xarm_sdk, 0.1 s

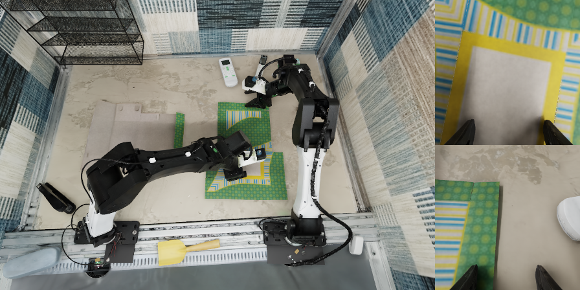R 510 -175 19, 6 75 -65, 100 -2 8, 56. L 223 -138 18, 9 -48 -88, -99 -17 -1, 64. Camera -11 -49 807, 37 0 -93, 1 -100 1
right.set_servo_cartesian([509.6, -174.8, 19.5, 173.3, -48.8, 94.2])
right.set_gripper_position(512)
left.set_servo_cartesian([223.4, -137.7, 17.9, -179.6, -29.0, -80.4])
left.set_gripper_position(589)

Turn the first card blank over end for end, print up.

right.set_servo_cartesian([509.1, -172.3, 14.7, 173.7, -46.5, 94.3])
left.set_servo_cartesian([213.9, -120.5, -4.6, -181.3, -24.5, -79.3])
left.set_gripper_position(578)
